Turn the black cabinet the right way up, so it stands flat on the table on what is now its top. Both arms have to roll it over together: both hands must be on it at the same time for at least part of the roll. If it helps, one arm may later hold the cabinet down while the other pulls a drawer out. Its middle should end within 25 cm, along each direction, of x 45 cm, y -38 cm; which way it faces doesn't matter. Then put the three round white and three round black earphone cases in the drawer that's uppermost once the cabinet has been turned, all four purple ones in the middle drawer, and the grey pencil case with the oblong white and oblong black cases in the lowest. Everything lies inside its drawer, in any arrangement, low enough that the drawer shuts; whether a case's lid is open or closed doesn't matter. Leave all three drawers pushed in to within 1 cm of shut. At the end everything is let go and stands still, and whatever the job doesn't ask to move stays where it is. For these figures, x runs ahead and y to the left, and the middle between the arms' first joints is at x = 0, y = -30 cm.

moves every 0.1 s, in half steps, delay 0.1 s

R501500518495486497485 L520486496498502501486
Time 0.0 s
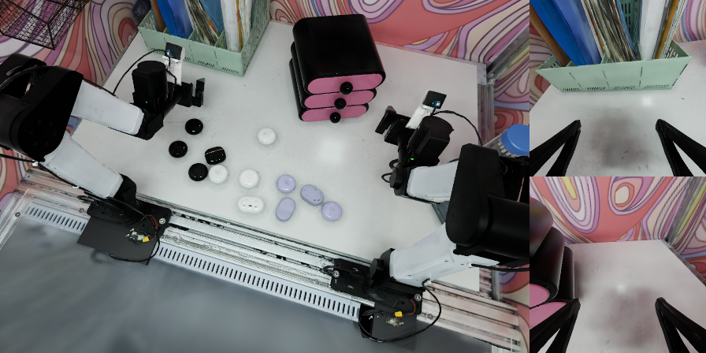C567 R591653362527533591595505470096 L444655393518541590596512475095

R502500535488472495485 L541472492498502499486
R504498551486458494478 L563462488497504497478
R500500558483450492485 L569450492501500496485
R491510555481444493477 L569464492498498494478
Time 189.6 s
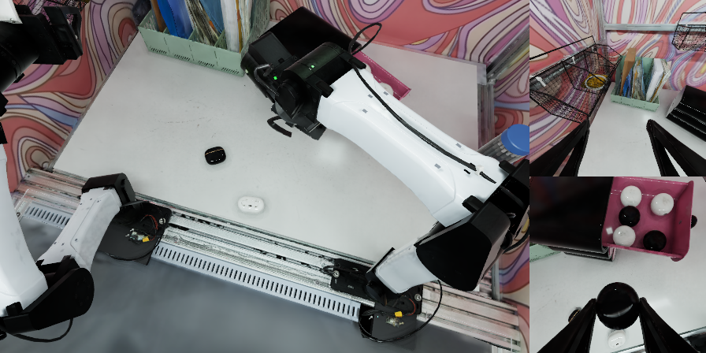C567 R522623340524583550582511444051 L416578354504528596600500496072

R567494537490510493490
R552498527490508495490
R545508526485506492490
R548518528481506491490
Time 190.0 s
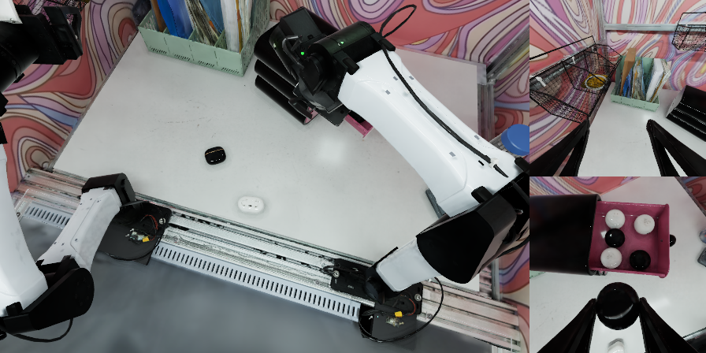C567 R533620346530583548577509436051 L416578354504528596600500496072

R559518537479508492490
R549516525482506495490
R546516522480506495490
R547516524478506496490
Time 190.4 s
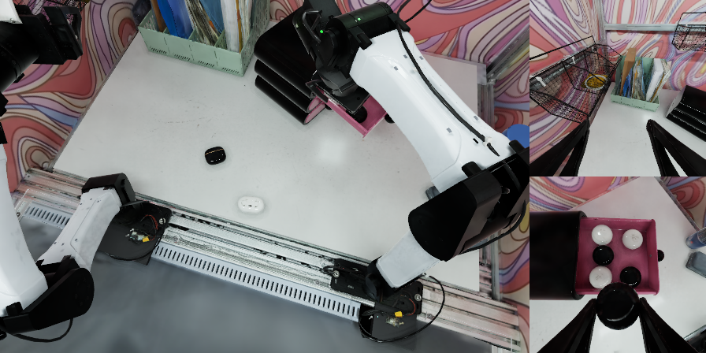C567 R543621351537583541571503430051 L416578354504528596600500496072

R554518534478508496490
R567526537476510497490
R568530534475508499490
R549528525477504500490
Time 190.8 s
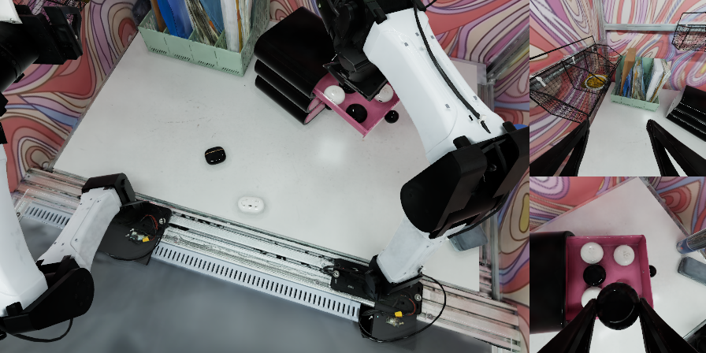C567 R556621359542585532564497424051 L416578354504528596600500496072

R534544517482500501490
R517558508486494502490
R507558502488494503490
R498558501491494505490
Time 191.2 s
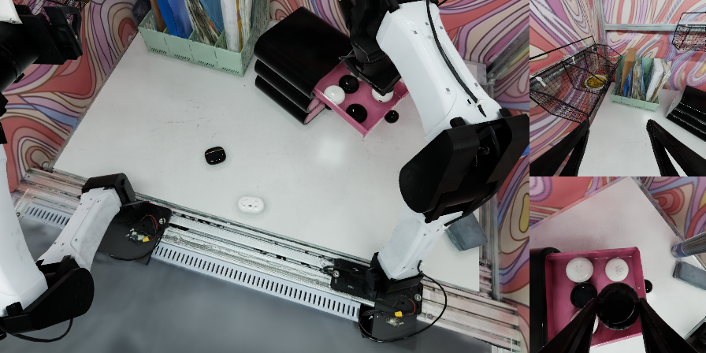C567 R562626361544586527562492422051 L416578354504528596600500496072

R495544504495494506490
R494542502497494505490
R494536500497496505490
R494526500500496506490
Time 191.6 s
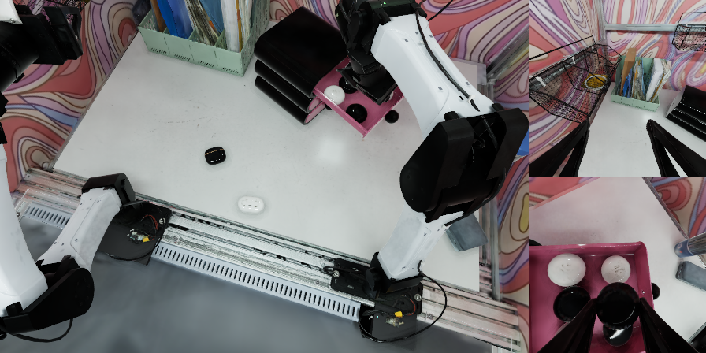C567 R562634361544586524563489423051 L416578354504528596600500496072

R494518500502496506490
R493518496500496506490
R494516495500496506490
R494516495500496506490
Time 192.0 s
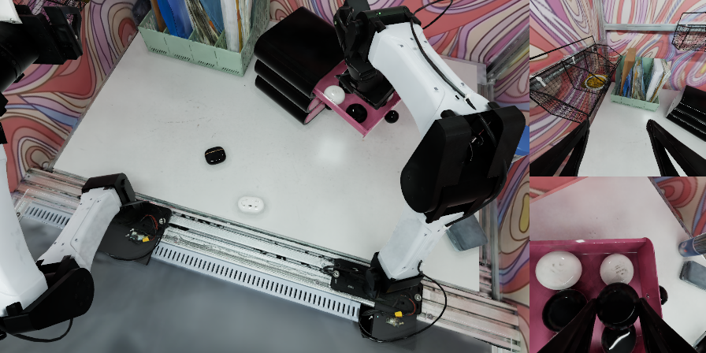C567 R562637361544586524563489423051 L416578354504528596600500496072

R494512495500496506490
R494506495
R494504495
R494504493
